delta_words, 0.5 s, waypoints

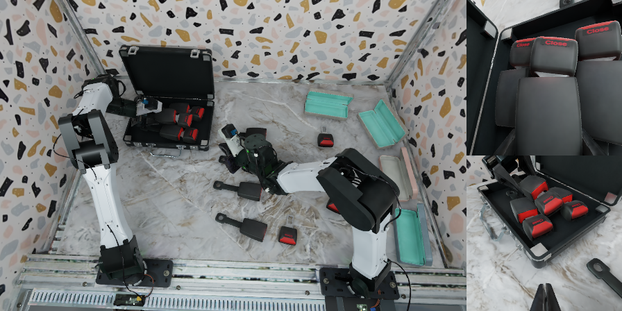R -32 741 467, -68 38 63, 68 0 73, 0. L -254 768 612, 79 59 20, -3 35 -93, 48. Camera 823, 0 86 51, 100 0 0

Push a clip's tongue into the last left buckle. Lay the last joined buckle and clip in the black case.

R tipaway 0 L right 1 down 9 near 17 tipnear 1 tipright 1 close 43
